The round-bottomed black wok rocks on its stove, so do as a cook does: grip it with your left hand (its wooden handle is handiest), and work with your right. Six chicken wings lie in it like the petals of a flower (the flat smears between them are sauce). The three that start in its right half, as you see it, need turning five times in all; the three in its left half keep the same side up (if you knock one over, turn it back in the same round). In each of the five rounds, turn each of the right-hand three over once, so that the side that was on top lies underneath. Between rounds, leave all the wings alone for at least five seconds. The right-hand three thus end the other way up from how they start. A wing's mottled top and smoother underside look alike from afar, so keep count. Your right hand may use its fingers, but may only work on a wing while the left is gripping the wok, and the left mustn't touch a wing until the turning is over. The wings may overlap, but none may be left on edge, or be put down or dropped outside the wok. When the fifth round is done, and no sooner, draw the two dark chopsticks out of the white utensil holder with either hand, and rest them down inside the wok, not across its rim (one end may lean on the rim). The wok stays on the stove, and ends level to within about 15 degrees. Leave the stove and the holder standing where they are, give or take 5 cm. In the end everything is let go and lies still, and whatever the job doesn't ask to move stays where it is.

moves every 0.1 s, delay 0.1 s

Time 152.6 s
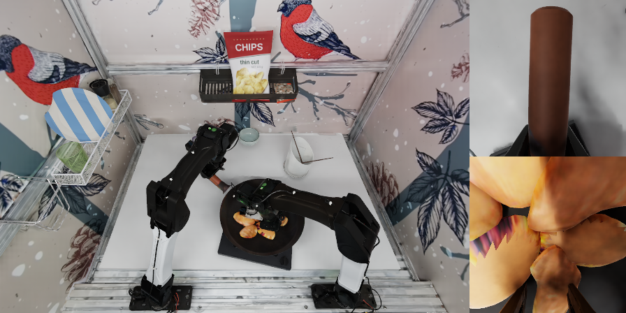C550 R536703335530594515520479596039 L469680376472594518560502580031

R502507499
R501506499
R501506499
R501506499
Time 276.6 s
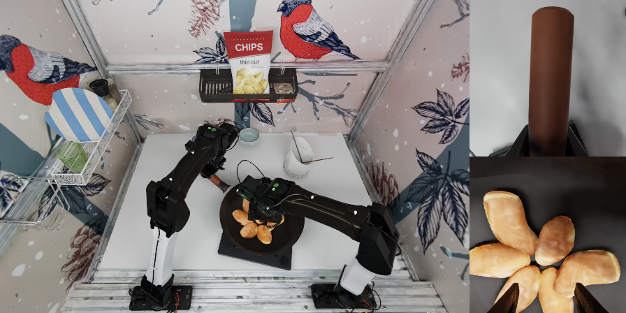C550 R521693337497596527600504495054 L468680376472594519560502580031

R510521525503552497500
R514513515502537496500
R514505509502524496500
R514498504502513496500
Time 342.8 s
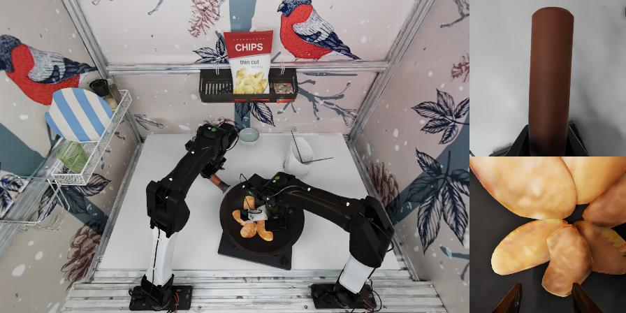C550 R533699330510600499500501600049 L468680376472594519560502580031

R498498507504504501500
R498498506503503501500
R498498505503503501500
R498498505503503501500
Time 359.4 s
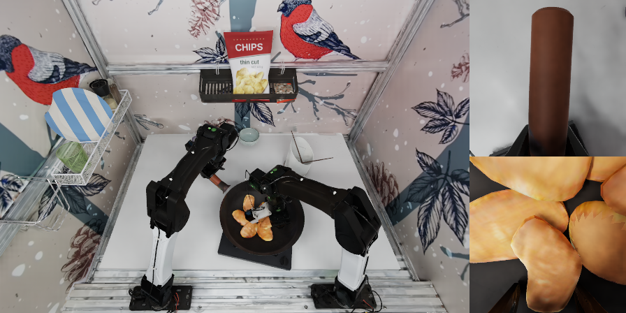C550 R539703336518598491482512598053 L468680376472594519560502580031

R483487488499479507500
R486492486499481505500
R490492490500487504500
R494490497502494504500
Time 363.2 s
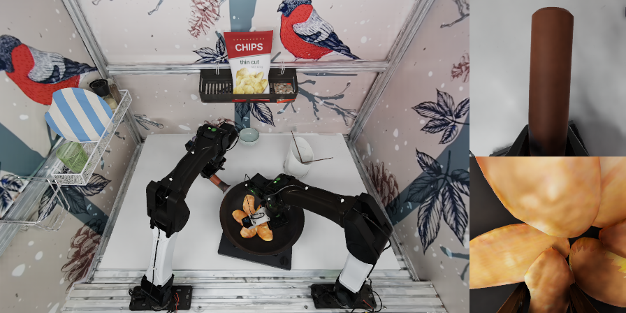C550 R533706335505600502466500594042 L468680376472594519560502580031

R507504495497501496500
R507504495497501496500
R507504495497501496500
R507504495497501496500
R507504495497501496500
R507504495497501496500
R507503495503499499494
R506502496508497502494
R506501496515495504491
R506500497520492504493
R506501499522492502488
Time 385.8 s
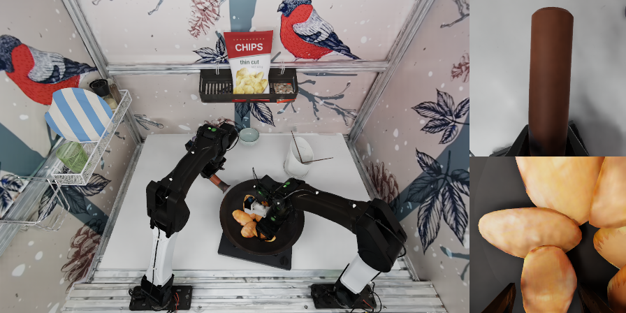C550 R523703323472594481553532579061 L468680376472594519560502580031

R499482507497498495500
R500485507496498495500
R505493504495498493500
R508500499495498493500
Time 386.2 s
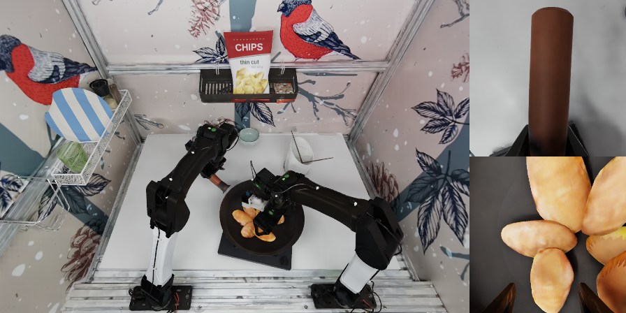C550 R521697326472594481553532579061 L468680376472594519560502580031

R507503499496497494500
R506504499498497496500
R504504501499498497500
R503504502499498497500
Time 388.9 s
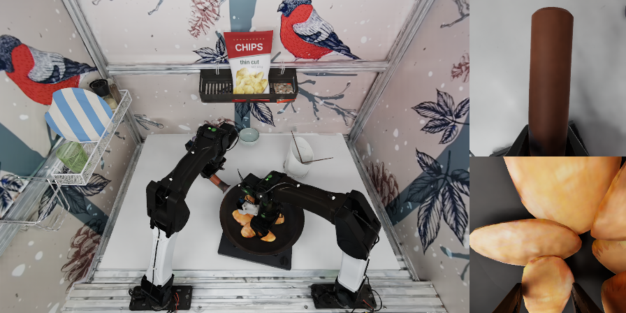C550 R522703324493597477554523581048 L468680376472594519560502580031

R498507493
R498506494
R498506494
R498505494
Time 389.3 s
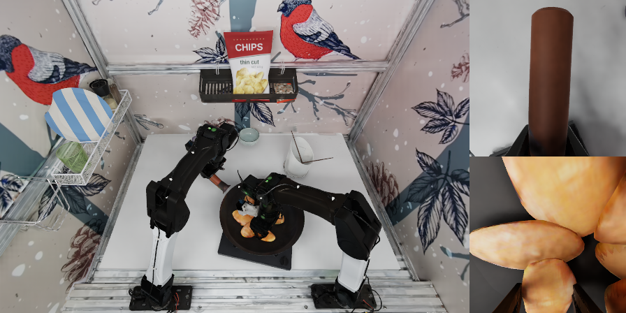C550 R522704324492597477554523581048 L468680376472594519560502580031

R499505494
R499505493
R499505494
R499505494
R499504495
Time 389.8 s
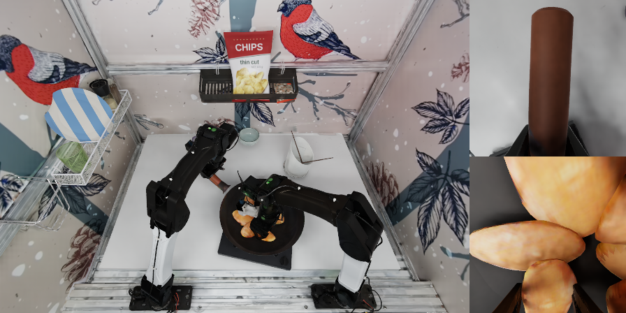C550 R521704324491597479554522581048 L468680376472594519560502580031

R500500497
R500500498
R500500498
R500500498
R500500498
R500500498
R500500498
R500500498
R500500498
R500500498
R500499498504499499494
R500499498510499498494
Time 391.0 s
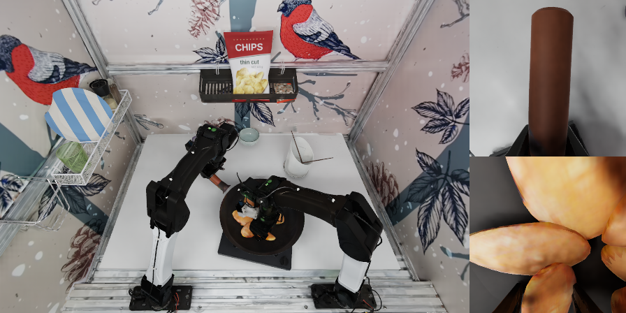C550 R521705323492597479554522581047 L468680376472594519560502580031

R501499499515497494488
R502500500520496491491
R503501502520496489488
R504502503520497489490
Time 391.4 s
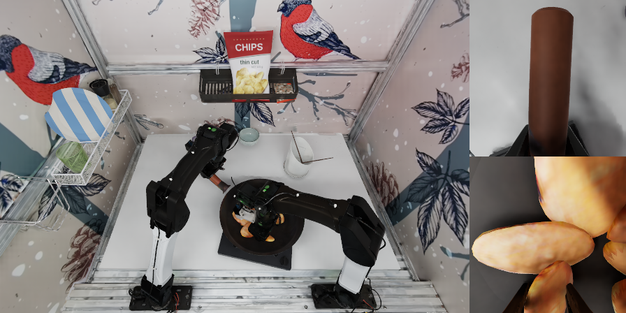C550 R520705322497600491552509585034 L468680376472594519560502580031

R505503503515498492488
R505504503511500494488
R505503503507501497488
R505502504504501498488
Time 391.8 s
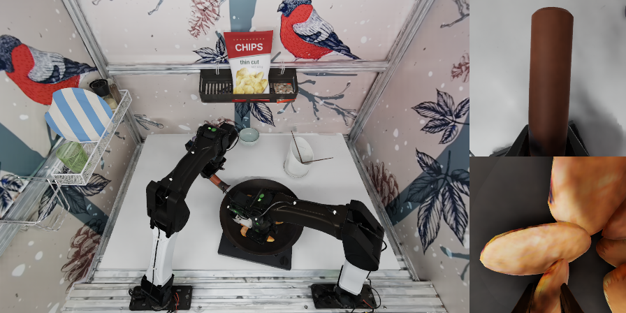C550 R520704322505600505550493587023 L468680376472594519560502580031

R505498504502501499488
R505494504500500499489
R504486506500500499490
R502480506498500500492
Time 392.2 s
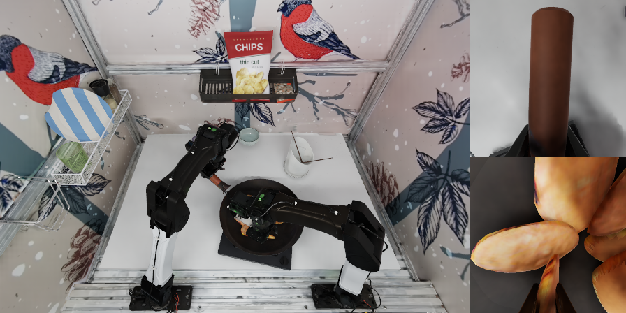C550 R521703324507599509550489586014 L468680376472594519560502580031

R501483504498500500493
R502488505500499501494
R503490508503499501495
R503491511505499501495
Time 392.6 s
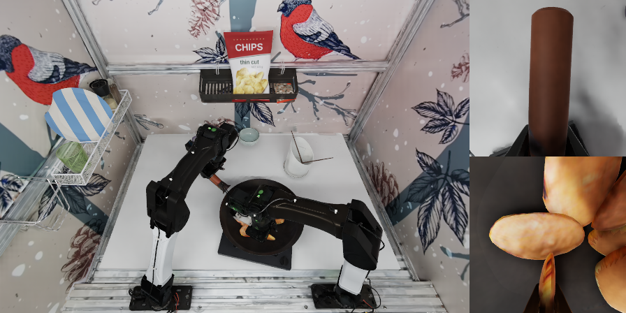C550 R520700322507600503550493586009 L468680376472594519560502580031

R502491512505499501504
R502491512505499501500
R502491511505500501500
R501491510505500502500
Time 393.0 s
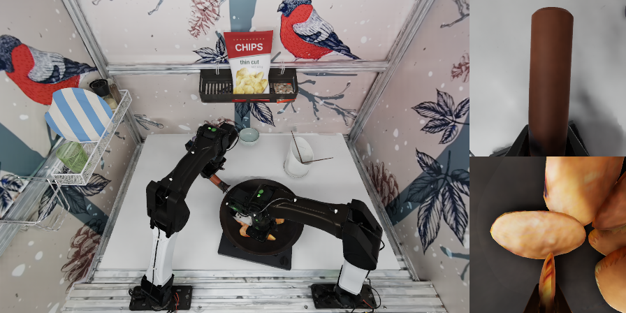C550 R521700322508600503550494587009 L468680376472594519560502580031

R500492508504500502500
R499493505504500502500
R498493504503500502500
R498496502
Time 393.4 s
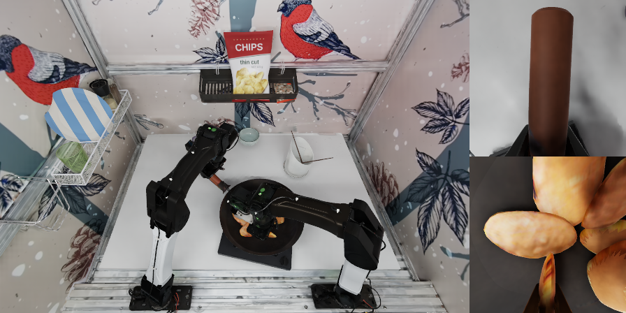C550 R521699324507600505550492586010 L468680376472594519560502580031

R498498501
hold
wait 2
R498499500493502507500
R498498499486504513500
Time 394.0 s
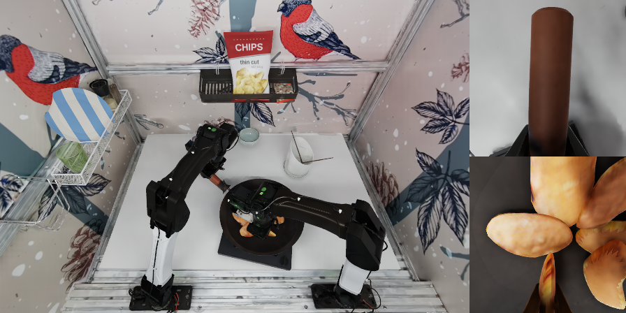C550 R521698325506600507550491586010 L468680376472594519560502580031

R498496498477507520500
R496495495471507523500
R493496489466506526500
R489497484464505528500
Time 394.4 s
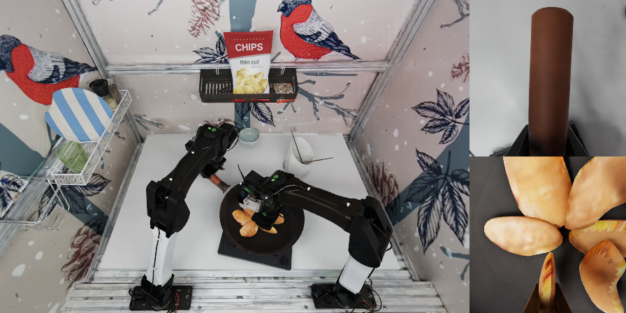C550 R522696328489599490558515580010 L468680376472594519560502580031

R488500480462504528500
R488505478460503527500
R490510478459502524500
R491509478460502523500
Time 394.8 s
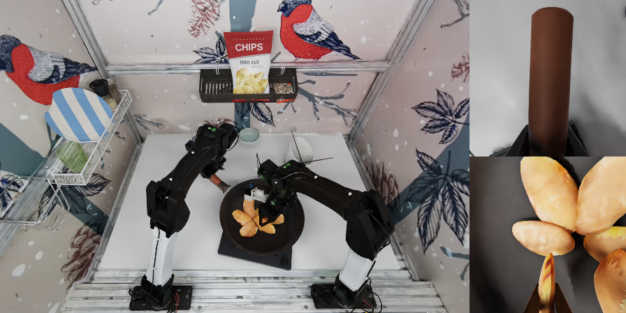C550 R521694329462586465554551567010 L468680376472594519560502580031

R491510477468502519500
R491510474475501515500
R493510476482501510500
R493510481486501507500
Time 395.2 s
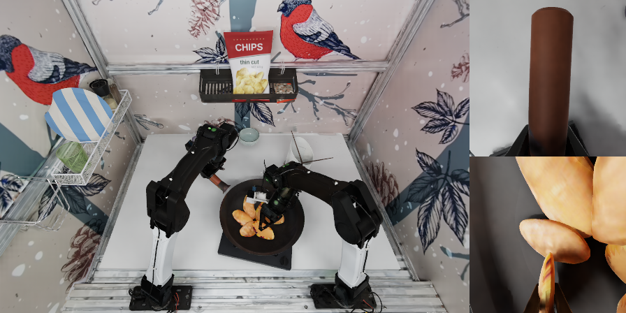C550 R520698325450569447546573551010 L468680376472594519560502580031

R494508488490501505514
R496506492491501504507
R500497500491501503500
R505489508491501502500
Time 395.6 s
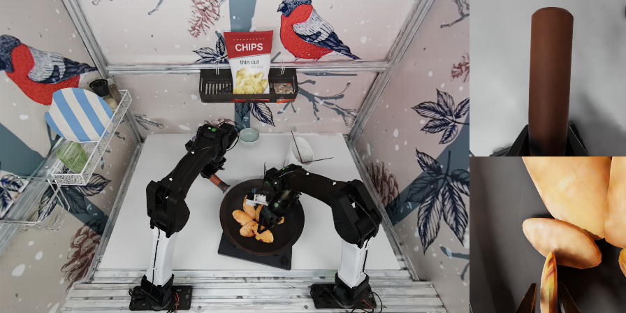C550 R520699324448565445543576549018 L468680376472594519560502580031

R507491511491501502500
R510497510491501501500
R509501502492499498506
R507500499494498496506
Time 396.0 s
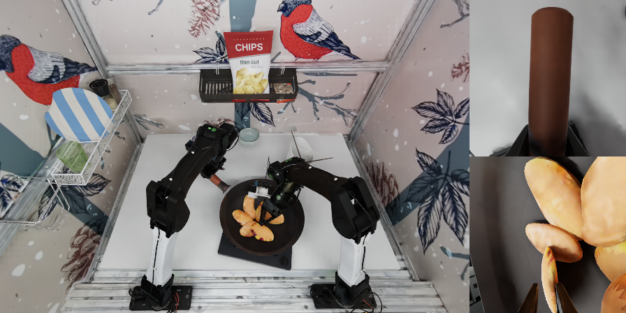C550 R521696330446565446542576549018 L468680376472594519560502580031

R506491497507501494526
R507484495518504492523
R512478492530507490512
R513473492539509489500
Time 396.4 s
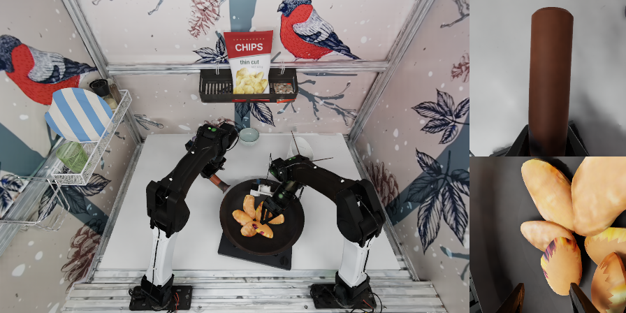C550 R524694331448571452545570555044 L468680376472594519560502580031

R518481494542510486500
R523490498542512484500
R525499502539513482500
R526503505538513482500
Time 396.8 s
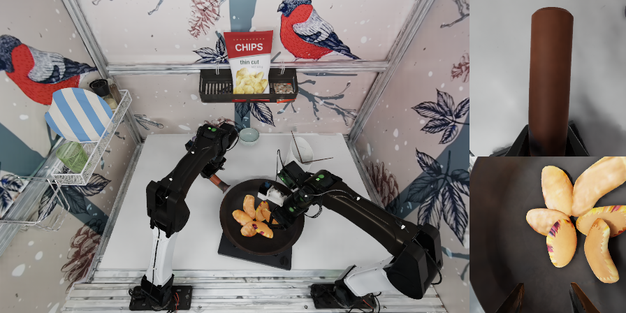C550 R529682325455589491553534578044 L468680376472594519560502580031

R518506510525511487500
R511507512514509492500
R503508513506507496500
R500510509502505498500
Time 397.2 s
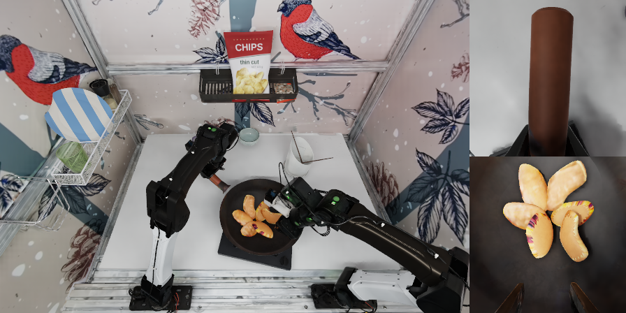C550 R535681324467592523561502579044 L468680376472594519560502580031

R499510505500503499500
R498510502
R497508501
R498506501
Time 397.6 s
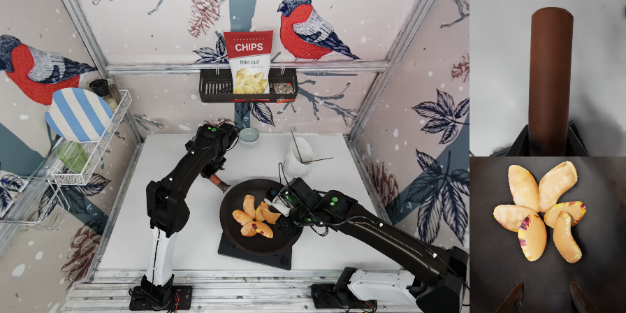C550 R536682326469591526563499577044 L468680376472594519560502580031

R498503500
hold
hold
hold
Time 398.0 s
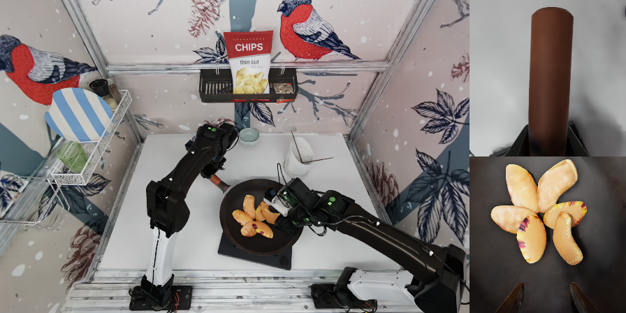C550 R535683326469592526564500577044 L468680376472594519560502580031

R500509503501493490494
R500518507502487481494
R500525511503480471488
R501523514504476467488
R502519516503474467488
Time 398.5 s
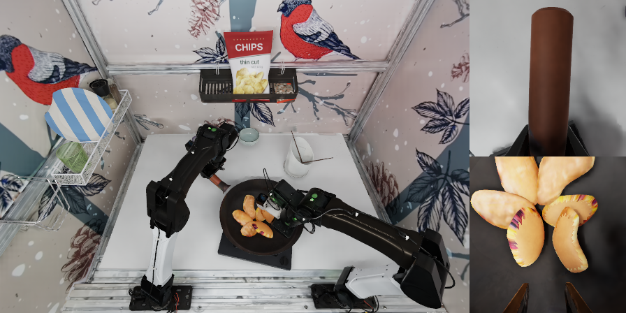C550 R535690327481596522557492582035 L468680376472594519560502580031

R505517516501474467488
R511516512501481476488
R515516508501487485489
R516512505501492493491
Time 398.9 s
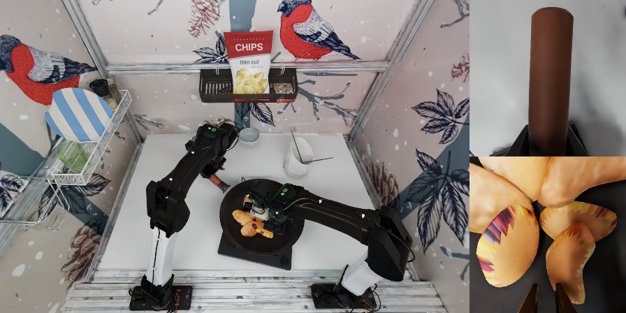C550 R534699332507598521531478592014 L468680376472594519560502580031

R516513505501495495493
R514504512498486495495
R514496518495475494500
R512492520492464492500
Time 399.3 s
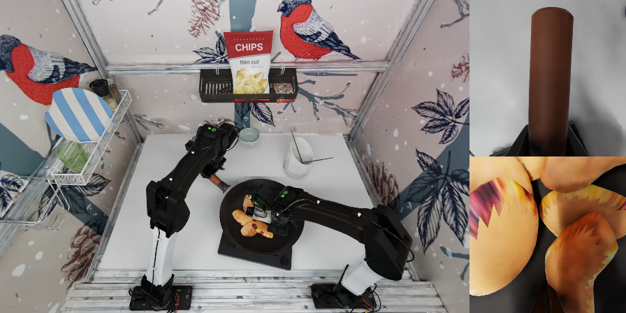C550 R538704334510597521522477595000 L468680376472594519560502580031

R508491519489457490500
R503492515487454490500
R504494511486454489500
R503490498489468492500
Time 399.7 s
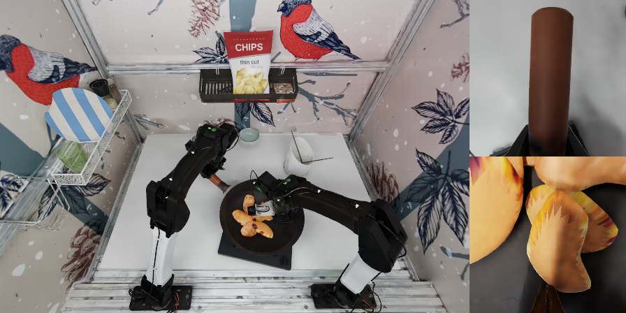C550 R540702342510598519487483598000 L468680376472594519560502580031

R501486487493483495500
R498478480495494498500
R494471478497500499500
R495466482499509508540
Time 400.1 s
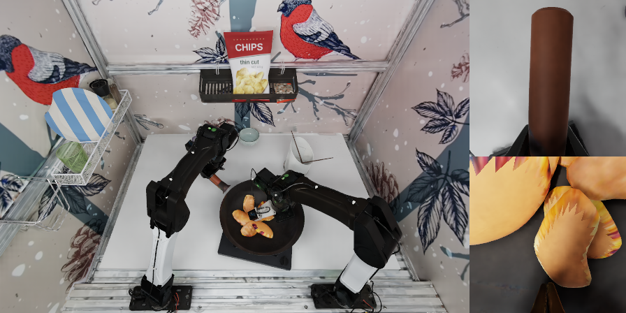C550 R539699342512598516469489594000 L468680376472594519560502580031

R499466486500519515540
R503466485499527523529
R503468483497533528506
R502475477494535531500
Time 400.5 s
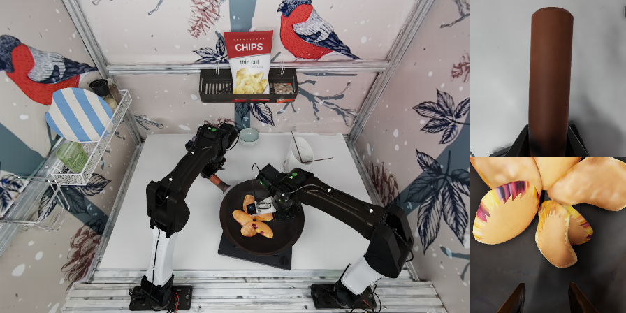C550 R537690339499598518487482598043 L468680376472594519560502580031

R497480474492536533500
R493486474490534532500
R490489475489532531500
R491492484491522523500
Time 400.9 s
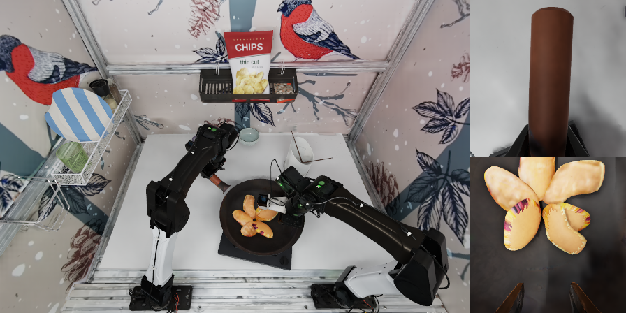C550 R538685331477596518525488596045 L468680376472594519560502580031

R492493492494513515500
R493493499496507509500
R495494499498503505500
R498496499498502504500
